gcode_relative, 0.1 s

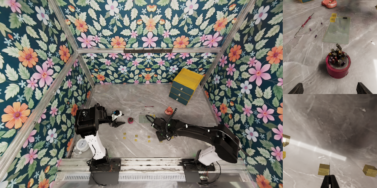R 171 -81 64, 15 4 -99, 34 -94 1, 3. L 319 216 47, 22 -90 -38, -98 -21 -5, 69. Camera -113 62 906, 63 0 -78, 0 -100 -1

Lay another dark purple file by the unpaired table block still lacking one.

T1 G91 G1 X-3.9 Y-3.0 Z-4.3 A0.0 B-0.1 C-1.1 S0.0
T2 G91 G1 X0.0 Y0.0 Z0.0 A0.0 B0.0 C0.0 S69.6
